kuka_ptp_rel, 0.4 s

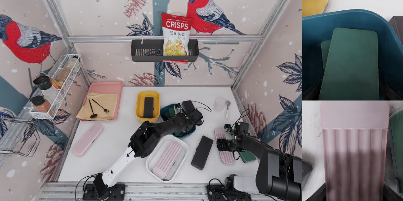R joints -16 78 31 -26 -4 -14, 239 -360 14, 29 -1 -96, -3 -100 0, 75. L joints -55 146 122 -46 -38 -60, 405 -90 41, 66 13 -74, 20 -98 0, 92. Camera -120 63 881, 64 2 -77, 1 -100 -1

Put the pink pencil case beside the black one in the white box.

R: PTP_REL {A1 5.17, A2 -11.51, A3 7.49, A4 -21.02, A5 4.72, A6 11.37}
R: GRIP(68.4)
L: PTP_REL {A1 0.60, A2 -3.48, A3 9.06, A4 -10.18, A5 2.02, A6 5.23}
L: GRIP(92.3)
